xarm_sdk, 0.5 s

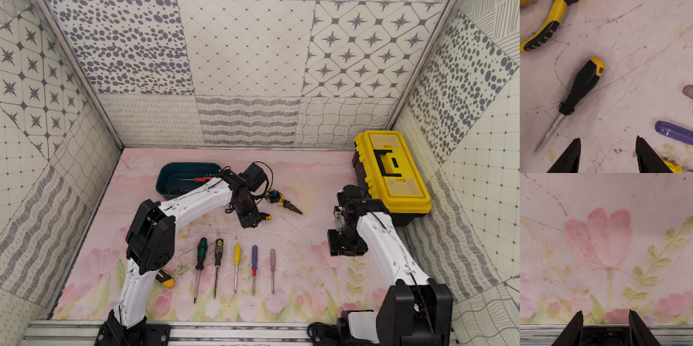R 210 -294 113, -1 0 -100, 0 -100 0, 44. L 344 -24 77, 10 -22 -97, -94 -35 -2, 52. Camera -119 -42 902, 63 -1 -78, 0 -100 1
right.set_servo_cartesian([209.8, -294.4, 113.5, 179.7, 0.3, 0.0])
right.set_gripper_position(410)
left.set_servo_cartesian([344.3, -23.9, 77.0, -178.7, -14.0, -70.1])
left.set_gripper_position(482)

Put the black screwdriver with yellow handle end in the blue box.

right.set_servo_cartesian([209.6, -294.4, 113.4, 179.7, 0.4, 0.0])
right.set_gripper_position(412)
left.set_servo_cartesian([388.7, -61.7, 77.9, -176.9, -25.5, -105.8])
left.set_gripper_position(523)
